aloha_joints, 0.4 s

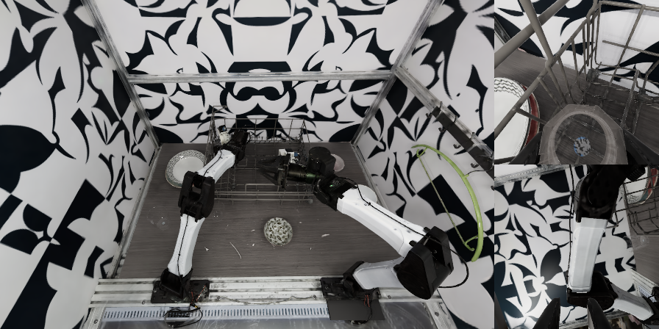R joints 33 80 64 8 -40 97, 303 14 344, 30 95 -10, -24 -3 -97, 22. L joints -21 137 119 -28 -44 -32, 596 181 131, 71 45 -55, 49 -87 -8, 68. Camera -120 67 885, 63 -1 -78, -2 -100 0
[-0.364, 2.399, 2.080, -0.495, -0.766, -0.556, 0.78, 0.571, 1.389, 1.109, 0.146, -0.703, 1.702, 0.26]

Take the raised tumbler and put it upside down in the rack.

[-0.365, 2.397, 2.088, -0.494, -0.781, -0.559, 0.96, 0.571, 1.389, 1.109, 0.146, -0.703, 1.702, 0.25]
